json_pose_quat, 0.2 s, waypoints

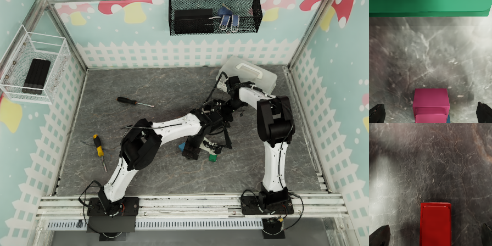R 387 -120 28, -7 56 -82, 99 11 -1, 92. L 242 -14 24, 4 14 -99, -95 30 1, 92. Camera -165 4 948, 50 1 -86, -1 -100 -2
{"right": {"position": [0.387, -0.120, 0.028], "rotation": [0.225, -0.638, -0.710, -0.193], "gripper": 0.092}, "left": {"position": [0.242, -0.014, 0.024], "rotation": [0.056, -0.590, 0.804, 0.044], "gripper": 0.092}}

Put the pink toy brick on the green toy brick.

{"left": {"rotation": [0.056, -0.589, 0.805, 0.046]}}
